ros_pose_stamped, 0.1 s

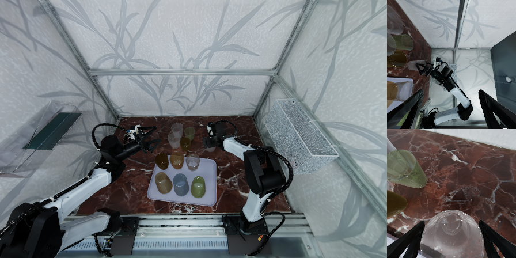R 448 -175 82, 58 17 -79, 29 -96 1, 94. L 335 117 290, 60 -80 1, 0 1 100, 95. Camera -48 -59 799, 64 0 -77, 0 -100 0
right_pose: {position: {x: 0.4480, y: -0.1752, z: 0.0816}, orientation: {x: -0.937, y: -0.139, z: -0.317, w: 0.044}}
right_gripper: {position: 0.0940}
left_pose: {position: {x: 0.3354, y: 0.1169, z: 0.2900}, orientation: {x: 0.669, y: 0.223, z: 0.220, w: 0.674}}
left_gripper: {position: 0.0947}

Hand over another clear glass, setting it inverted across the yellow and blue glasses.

right_pose: {position: {x: 0.4420, y: -0.1765, z: 0.0729}, orientation: {x: -0.940, y: -0.141, z: -0.307, w: 0.040}}
right_gripper: {position: 0.0950}
left_pose: {position: {x: 0.3354, y: 0.1169, z: 0.2902}, orientation: {x: 0.669, y: 0.224, z: 0.220, w: 0.674}}
